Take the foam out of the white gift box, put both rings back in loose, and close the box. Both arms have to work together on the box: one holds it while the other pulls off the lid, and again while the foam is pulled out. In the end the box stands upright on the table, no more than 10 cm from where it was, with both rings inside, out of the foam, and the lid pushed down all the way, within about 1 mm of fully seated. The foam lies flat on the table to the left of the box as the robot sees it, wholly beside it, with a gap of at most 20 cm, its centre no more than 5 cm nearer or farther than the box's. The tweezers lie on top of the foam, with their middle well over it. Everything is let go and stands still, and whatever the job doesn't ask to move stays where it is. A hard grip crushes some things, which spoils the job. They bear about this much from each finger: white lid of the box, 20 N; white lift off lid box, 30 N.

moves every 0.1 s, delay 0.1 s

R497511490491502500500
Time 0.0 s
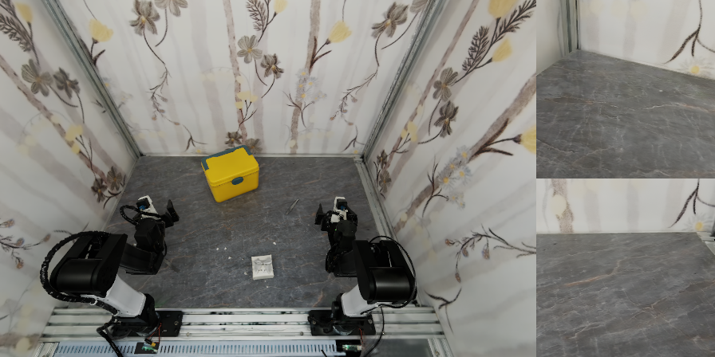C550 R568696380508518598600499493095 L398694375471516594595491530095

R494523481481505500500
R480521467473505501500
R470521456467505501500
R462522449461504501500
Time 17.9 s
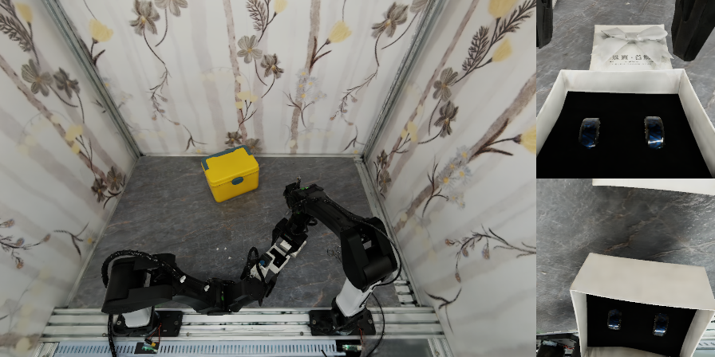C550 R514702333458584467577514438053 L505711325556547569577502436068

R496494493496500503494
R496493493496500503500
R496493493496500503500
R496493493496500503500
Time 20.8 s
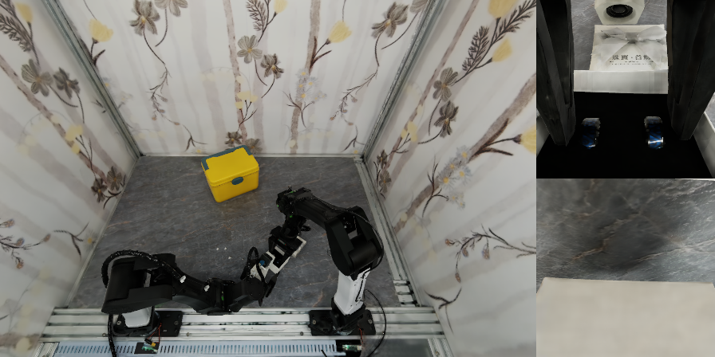C550 R510709328461579453579502439046 L505711325556547569577502436068

R501507500497501498500
R501507499497501498500
R501507499497501497500
R501506499497501498500
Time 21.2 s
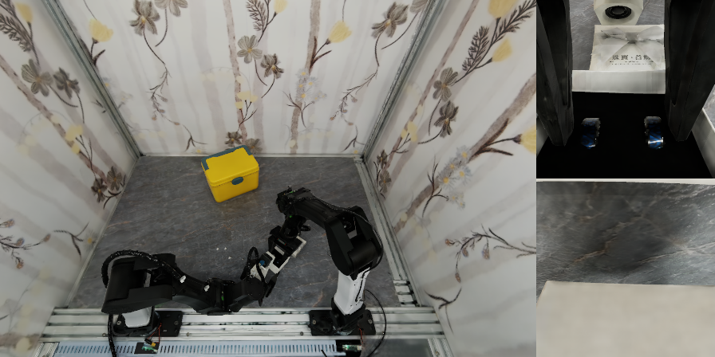C550 R510709328461579453579502438046 L505711325556547569577502436068

R501504500
R501502500499501499492
R501501500500501499492
R501501500500500499484
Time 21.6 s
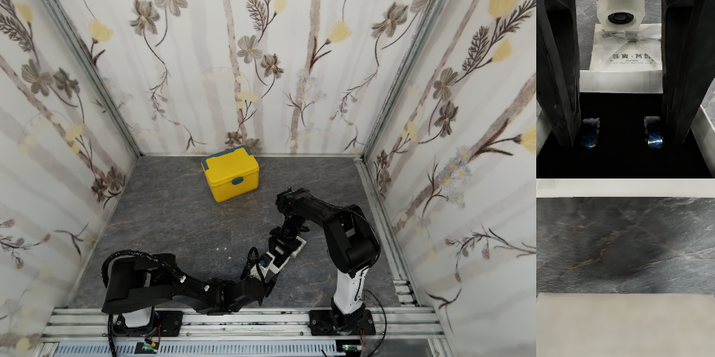C550 R510710328462579452578500438039 L505712325556547569577502436068

R501501500500500499484
R501501500500500500484
R501501500500500500484
R501501500500500500492
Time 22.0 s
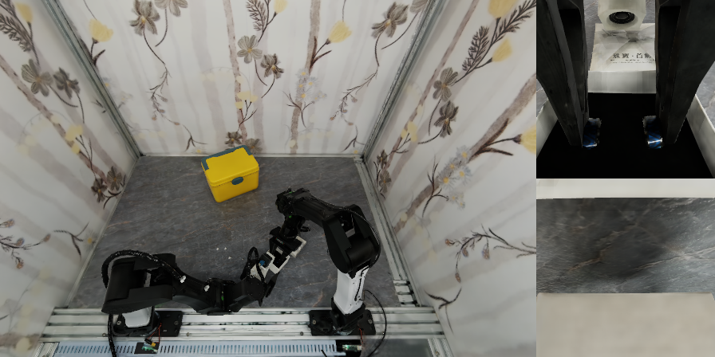C550 R510710328462579452578500437035 L505712325556547569577502436068

R501501500500500500492
R501501499500500500492 L497503499499500502500
R502500499 L495507499499500505500
R502499499 L493509499499500506500
R502498499 L492511498499500508500
R503496499 L491512498498500508500
R503494500 L490513498498500509500
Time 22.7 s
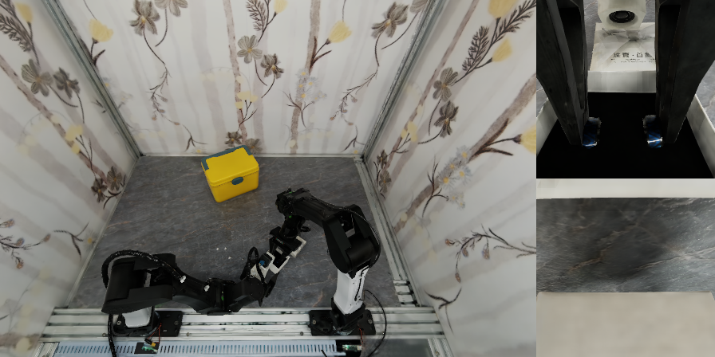C550 R510710328462579452578500437035 L505712325556547569577502436068

R503492500 L490513498498500509500
R504490500499499499490 L490513498498500508500
R505488501 L490513498499500508500
R505487502 L490512498499500508500
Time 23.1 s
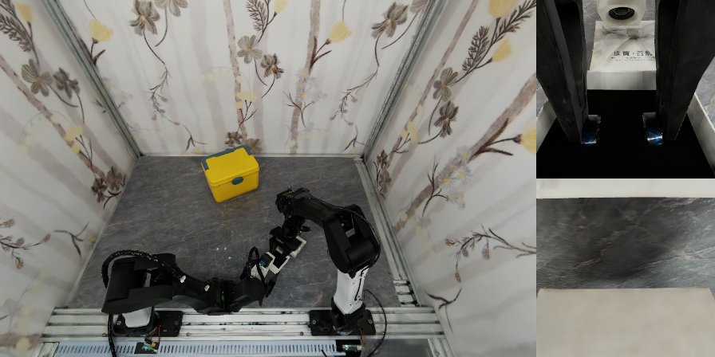C550 R510709328462579452578499438035 L505713325555548568577503436068

R505488502 L492510499499500507500
R505490502500500500490 L493509499499500506500
R504492501 L494507499499500504500
R505494500 L496504499
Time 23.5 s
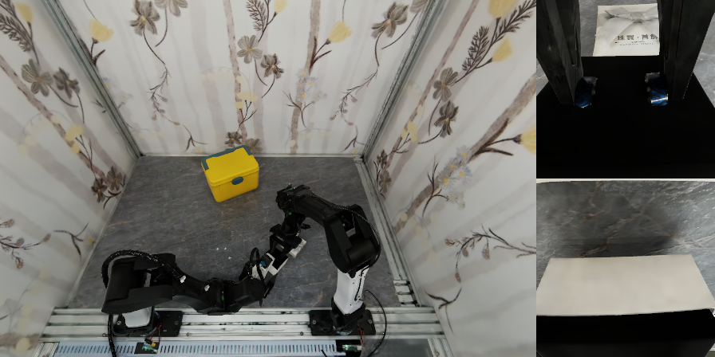C550 R511707329462579452578500438035 L504714324553551568577506436068

R505494500 L497502500
R505494500 L497502500
R504494500
R504495500
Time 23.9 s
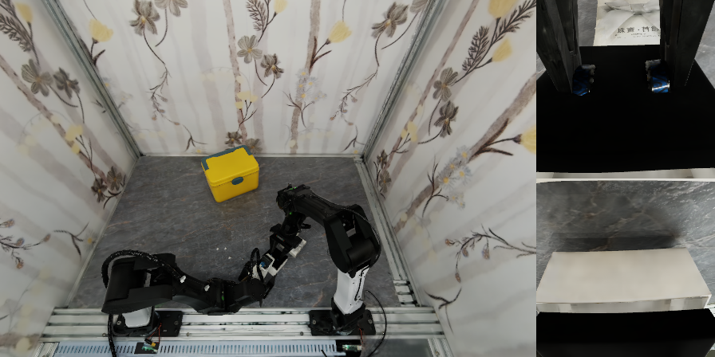C550 R511707329462579452578500438035 L503715324552552567576507436068

R503496499
R503497499
R499497500 L502496501
R497497500 L504494501
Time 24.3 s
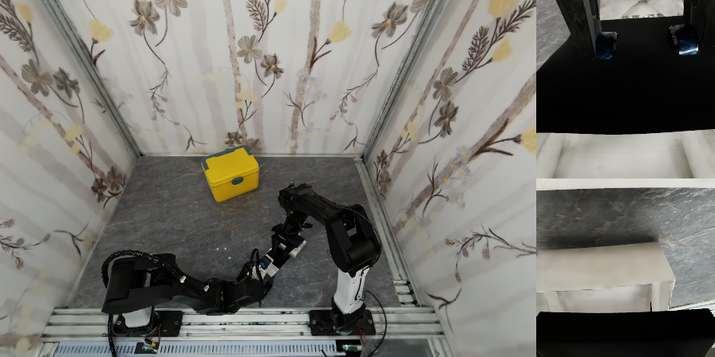C550 R513707329464579451578497437035 L502716324551554567576508436068

R496497501 L504495501
R497498500 L504495501
R497498500 L504495501
R497498501 L504495501
R498499501 L504495501
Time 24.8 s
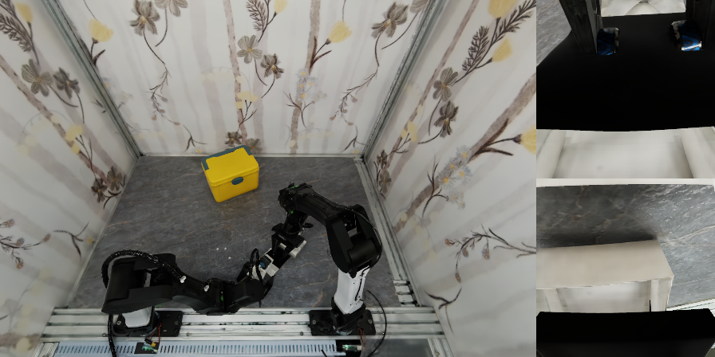C550 R513706329463580452578498437035 L502716324551553568576508436068

R498500501 L504495501
L503496501
L503497500
L503497500
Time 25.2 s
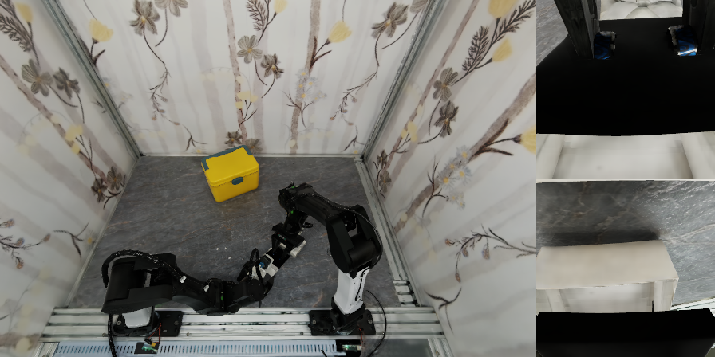C550 R512706329463579452578498437035 L502716324551553568576508436068

L502498500
L502498500
hold
hold
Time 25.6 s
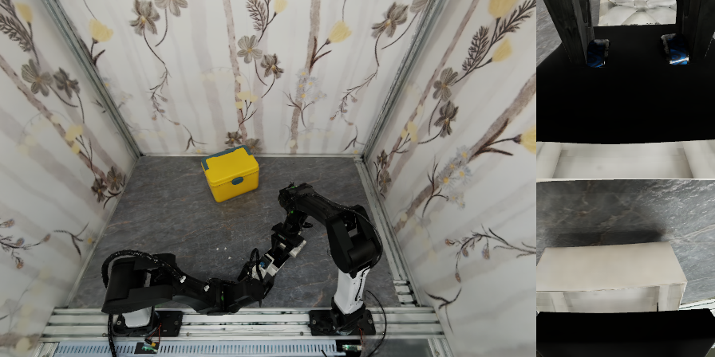C550 R512706329462579452578499437035 L503715324552552568577507436068

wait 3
R503492498498500499490
R506484497497499499490
R506478499497499499490 L506500501501500494500
R507476499 L513500502502500488500
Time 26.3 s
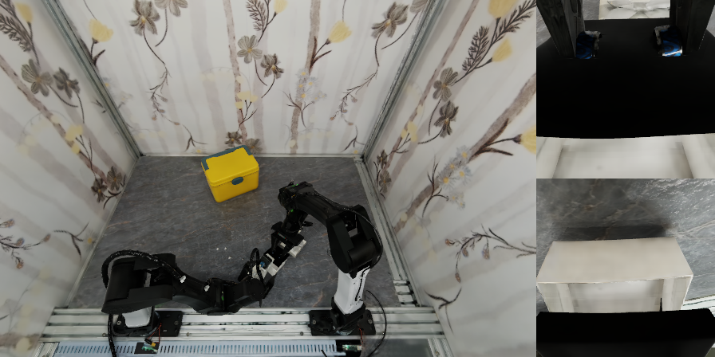C550 R512703330462579452579500438035 L503715324552552568577506436068

R507480500498500499490 L510509502502500491500
R506485500499501499490 L502522500500500497500
R505491498 L497521499
R505494497 L495516499
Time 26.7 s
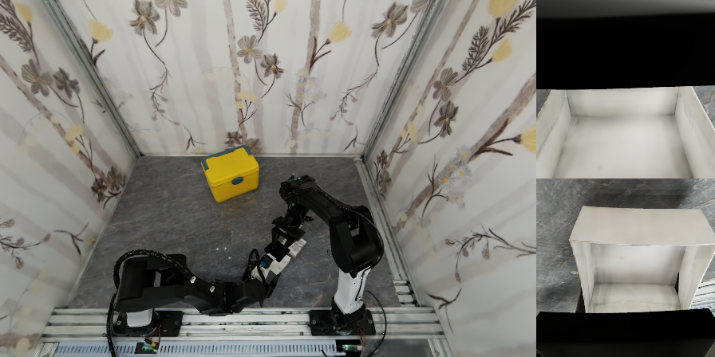C550 R512698332461579453578501438035 L507716325557546569577500436068

R504496497 L495513499
R504497497 L494514499500500503500
R504497498 L492516498500500504524
R504497498 L492516498499500505524
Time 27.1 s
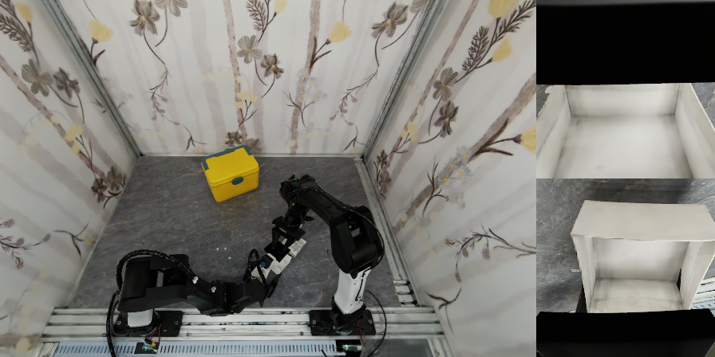C550 R512698331461579452578501438035 L507715325557544569577499437077

R504497498 L493514498499501504515
R503498498 L496509499500501503500
R502499499 L497506499
L499503499
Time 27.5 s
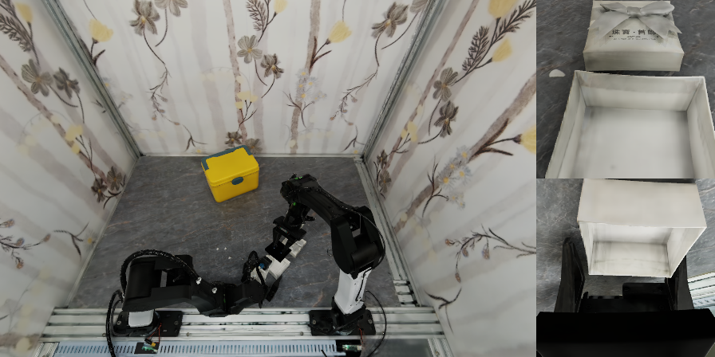C550 R513697331462579452578500437035 L505719325556547569577501437091

L492497494500499502500
L485494489499498503500
R491505505504503495490 L477486482500498503500
R480509510507506491490 L475477475
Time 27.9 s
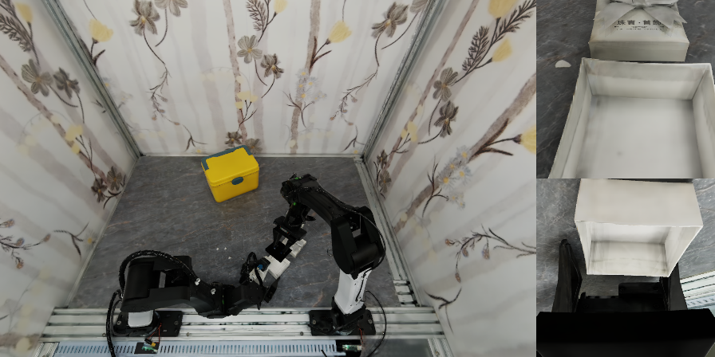C550 R513697331462579452578499437035 L503719323555548569578502437091

R460512512513508488490 L476475480501500498500
R443513512518507486490 L475477488501500496500
R436514510520506487490 L463489500501500498500
R435516511519506488490 L457494506501500498500
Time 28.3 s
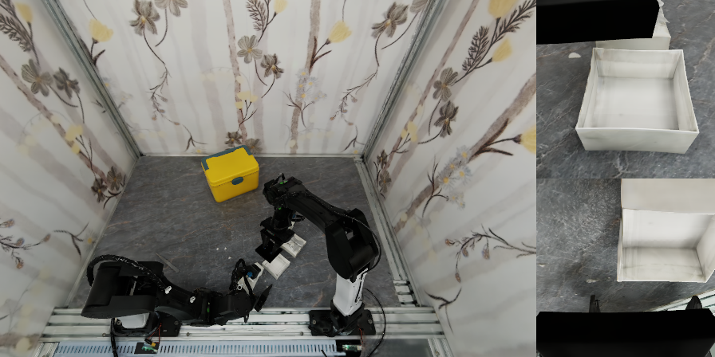C550 R499698331472589465578499437035 L493712316557547568576502435091

R445527510515506491490 L457496509
R453538508511505494490 L463495508501501497500
R468545503506504496490 L472495505501502497500
R477547501504503499490 L478494504501502497500
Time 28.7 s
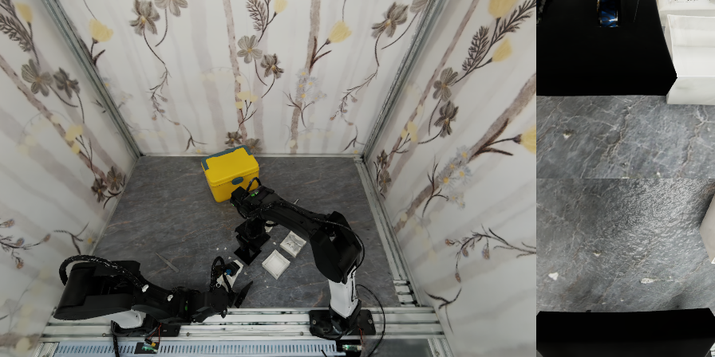C550 R484704331478594476578502437035 L477714320554547570578503437091

R487545498502502499490 L485495503500502497500
R493542496500501498490 L490496502500501497500
R493536498 L497495500500502497500
R494532498 L501495499500502498500
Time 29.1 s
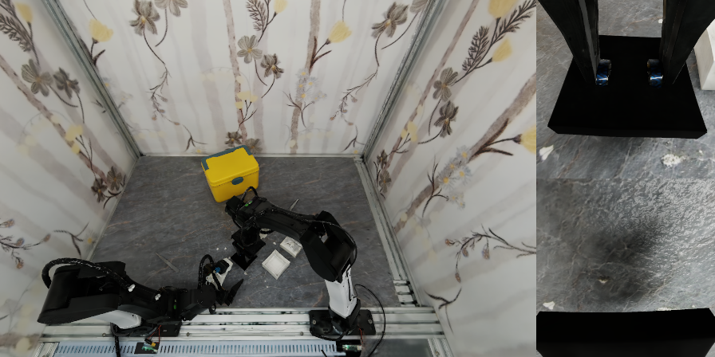C550 R483713330478595477577502436035 L472714321554546570578503438091

R497530497500501498490 L504494499500502497500
R499529496499501497490 L504494499500502497500
R498525497499500497490 L504495500
R498521497 L503496500
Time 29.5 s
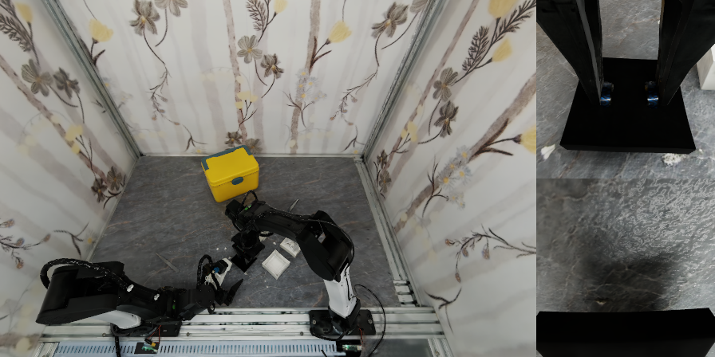C550 R483716330478595477577502436035 L472714321555546570578502437091

R498518497 L510495504501502496500
R498516497 L518494507501503494500
R498516497499500498514 L518501512501502496500
R498516497499500498511 L519504514501502497500
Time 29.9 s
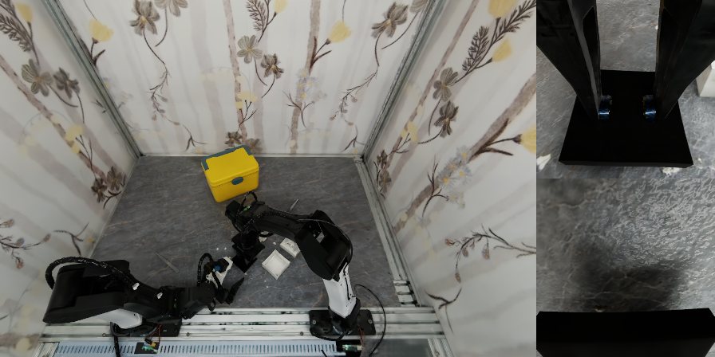C550 R483717330479595476577501436038 L473715323556546569577502437091

R499515497499500498507 L517503512501501498500
R500510498 L513503510500500499500
R502496499 L510499506
R504486498499500498500 L507499504
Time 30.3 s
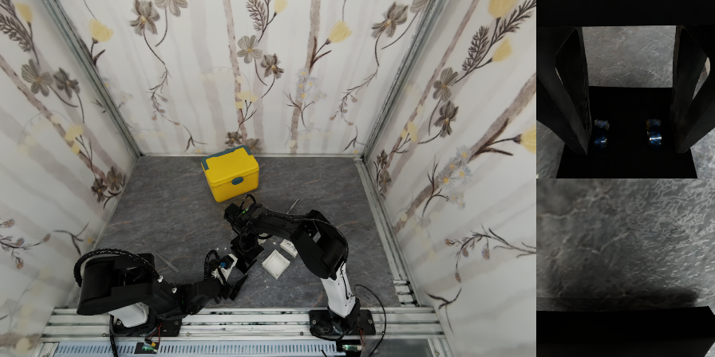C550 R482720329480595475577500436045 L476717326555546569578502437091

R500480503501500501500 L505499501500501499492
R496474509503500503500 L505500501500501499492
R492475512505500506492 L504500501500500499484
R492476513505501506492 L504501501500500500484
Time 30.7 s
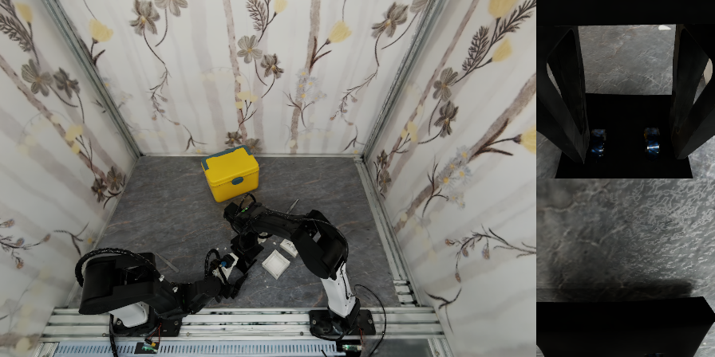C550 R482718330480595476577500436042 L476717326556546569577501436079

R494480509504501505484 L503500501500500500484
R494480508504500505485 L503499501500500499484
R494481508504500505490 L500504499499501502485
R495481508504500505500 L497509497498501504490
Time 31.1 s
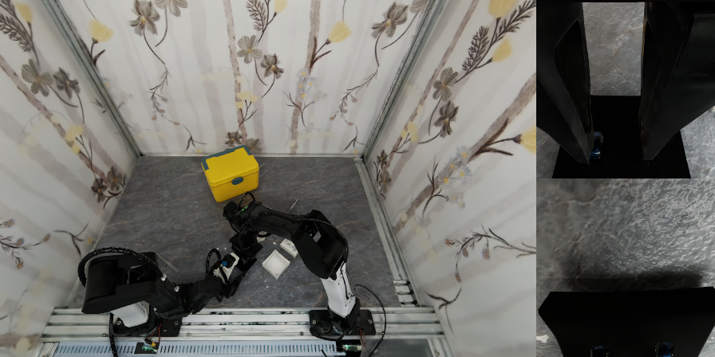C550 R481718330480595476577500436024 L477717326556546569577501436059

R495481508504500505500 L496511497498501505493
R495481508504500505500 L495512496498501506493
R495483506504500505500 L495512497498501506493
R498487505503500503500 L494512496497501506490
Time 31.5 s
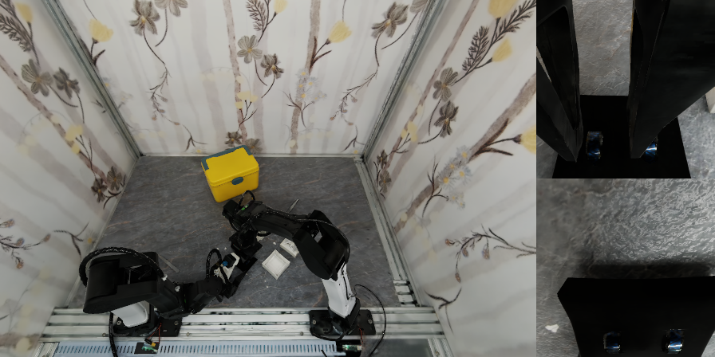C550 R480715331477595479577505436023 L477717326556545569577501436059

R500495503 L494512496497501506490
R501500502 L494512496497501506490
R502503500 L493512497498501506490
R502503499 L493512497498500506504
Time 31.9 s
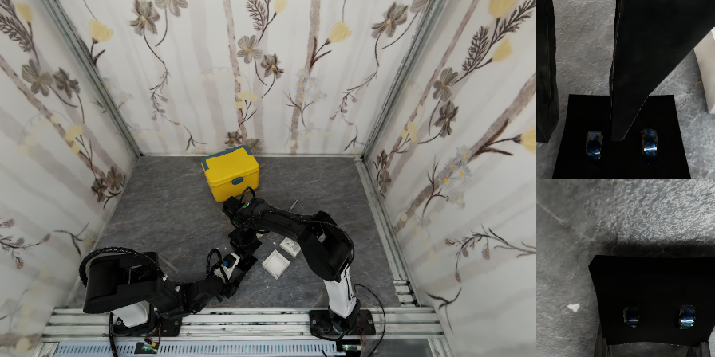C550 R479713332475595481577507436023 L477717326556546569577501436059

R502503499 L493512497498500506500
R502503499 L493511497498500506490
R501503499 L493511497498500506490
R501503499 L494510497498500505490
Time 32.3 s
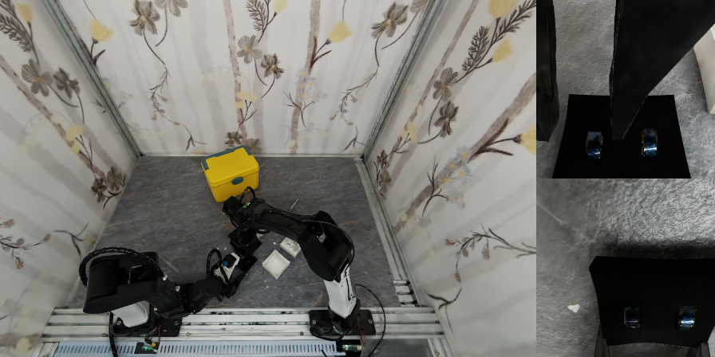C550 R479713332475595481577507436023 L477717326556546569577501436059

R501503499 L494510497498500505504
R501502499 L494510497498500505500
R501502499 L494510498498500505490
R501502499 L493510498498500505490
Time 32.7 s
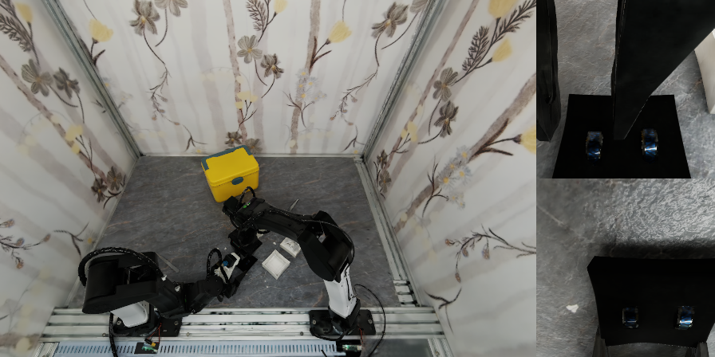C550 R480713332475595480577507436023 L477717326556546569577501436059

R500502499 L493510498498500505490
R500502499 L494510497499501505504
R500502499 L494510497499501505500
R500502499 L494510497498501504490
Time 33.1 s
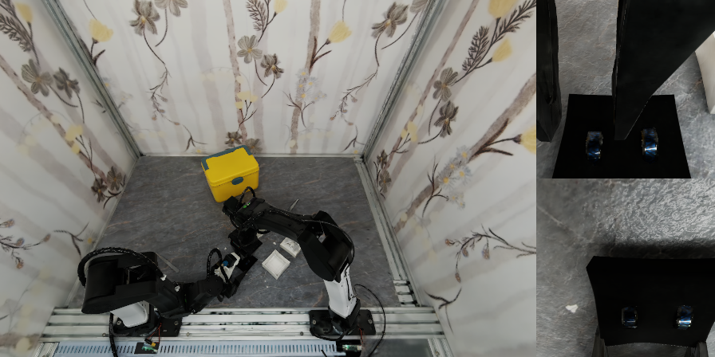C550 R480713332475595480577507436023 L477717326556546569577501436059

R500502499 L494509498498500504490
R500502499 L494509497499501504490
R500508500499500499500 L494509497499501504504
R500514501498500498500 L494509497499501504500
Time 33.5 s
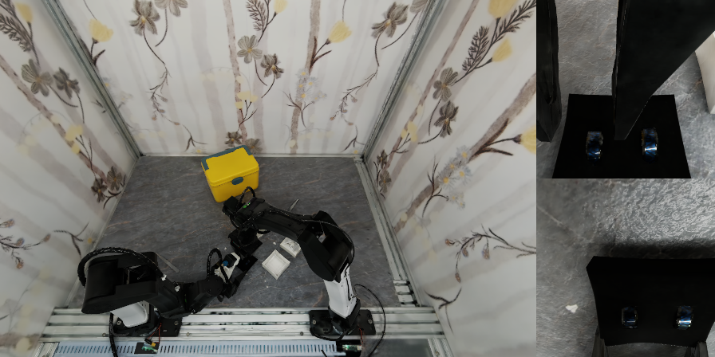C550 R480713332475595480577507436023 L477717326556546569577501436059

R500518501497500498500 L494509497498500504490
R499518501498500498500 L494509497498500504490
R498515502499500499500 L494509497498500504490
R498514502499500499500 L494509498499500504504
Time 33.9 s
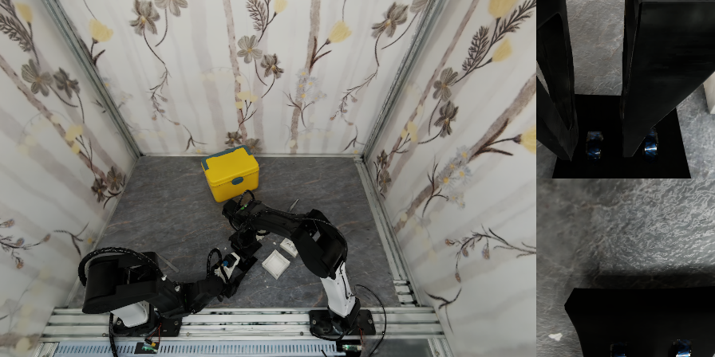C550 R480718332480595477577501436023 L477717326556546569577501436059

R499513501 L494509498499500504500
R499512501499500499500 L494509498499500504490
R499509501 L494509498498500504490
R499508501 L493509498498500504490
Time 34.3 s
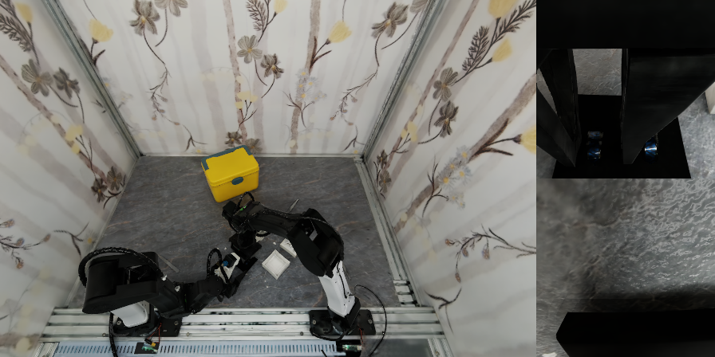C550 R480720331481595476577500436023 L477717326556546569577501436059

R499508501 L494509498498500504504
R499508501 L494509498498500504500
R499508501 L494509497498500504490
R499508501 L494509497498501504490
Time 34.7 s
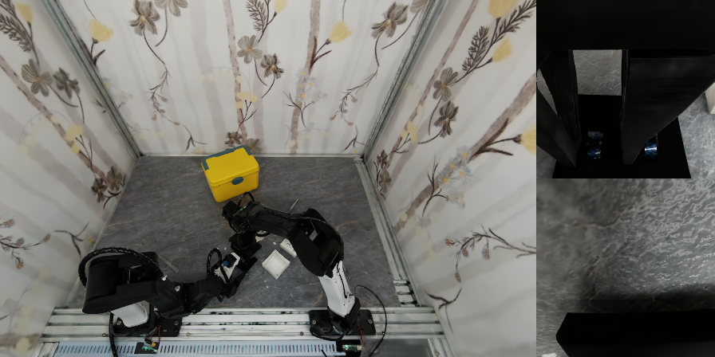C550 R480720331481595476577500436023 L477717326556546569577501436059

R499508501499500500495 L494509497499501505490
R499508501499500500495 L494509498499500504504
R499508501500500499492 L494509497498501504500
R500508501500500499492 L494509498498500504490
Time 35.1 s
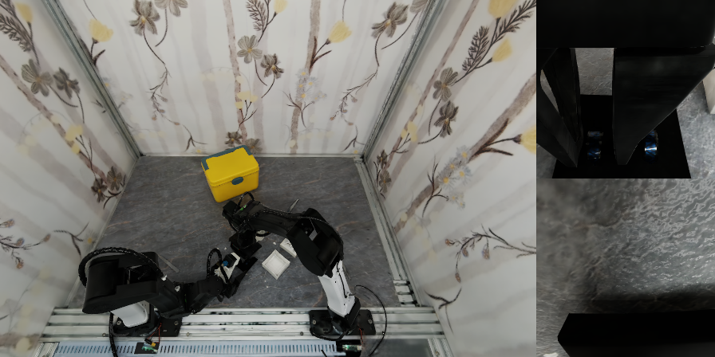C550 R480720332480595475577500436019 L477717326556546569577501436059

R500508501500499499492 L494509498499500504490
R501508501501500499494 L494509497498501504490
R501508501501499498495 L494509497498501504504
R502508501501500498495 L494509497498501504500
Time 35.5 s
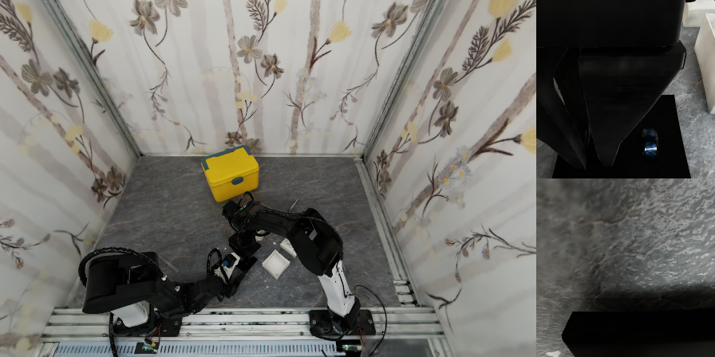C550 R480720332479595475577500436008 L477717326556546569577501436059

R502508501501500498495 L494509497499501504490
R502508501501500498495 L494509497499501504490
R503503500500500498506 L494509497498501504490
R504499499500501497500 L494509497498501505504
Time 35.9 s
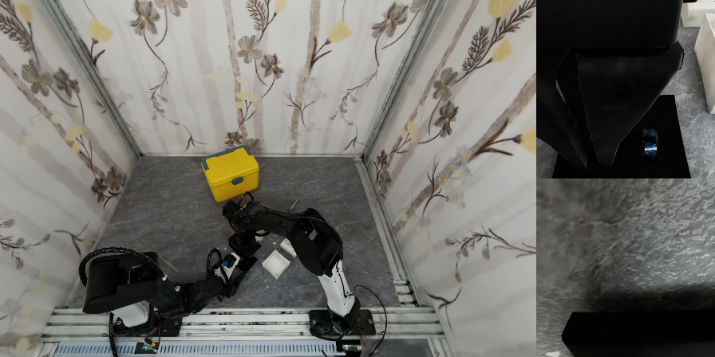C550 R480720332479595475577500436007 L477717326556546569577501436059

R504494499500501497500 L494509497498501505500
R504489499500501497500 L494509497498501505490
R506485498499502497500 L494509497499501504490
R507480497499502496500 L494509497499501504490
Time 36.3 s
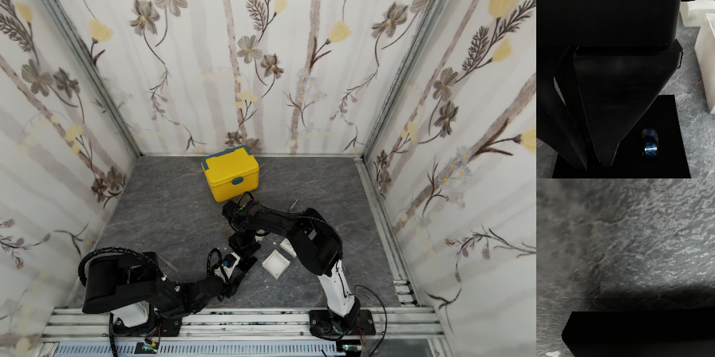C550 R480720332480595475577499436008 L477717326556546569577501437059

R509469498499503496500 L494509497499501504504
R512458499499504496500 L494509497498501504500
R513451502500505497500 L494509497498501504490
R514446504501505499500 L494509497498501504490
